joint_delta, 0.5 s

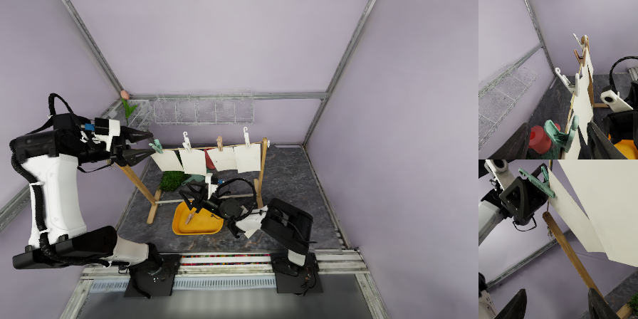R joints 62 106 48 84 -5 41, 214 139 299, 35 84 42, 83 -6 -56, 61. L joints 18 89 119 -91 81 77, 284 221 473, 37 -92 -14, -91 -32 -28, 58. Camera -49 -63 792, 64 0 -77, -1 -100 0

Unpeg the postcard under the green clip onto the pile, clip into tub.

R500500500500500500501 L441568575502479268480
